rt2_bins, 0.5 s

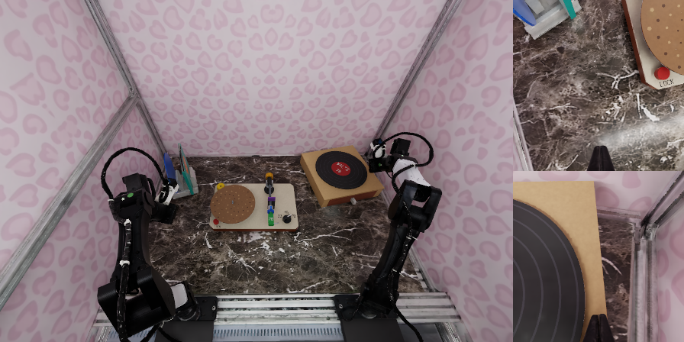R 578 -496 108, 67 4 -74, 13 -99 6, 0. L 273 374 192, 40 -11 -91, -26 -97 0, 0. Camera -115 61 888, 65 0 -76, -1 -100 -1

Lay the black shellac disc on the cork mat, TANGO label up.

0 129 128 119 128 128 128 255 128 128 128 128 128 128 255
